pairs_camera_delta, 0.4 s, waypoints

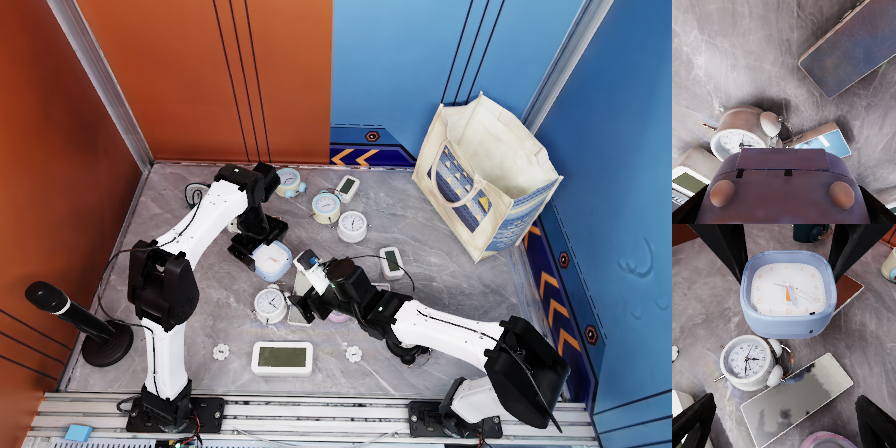R -67 137 888, -67 -12 73, 61 -64 46, 93. L -171 74 943, 9 65 75, 61 -63 48, 88. Camera 964, 3 -57 -82

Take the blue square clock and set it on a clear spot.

R: position x=-72 y=-41 z=+41 rotation rx=+1.1 ry=-1.8 rz=+0.4 grip=+1 | L: position x=+1 y=+1 z=-1 rotation rx=-0.2 ry=+0.1 rz=+0.1 grip=-41
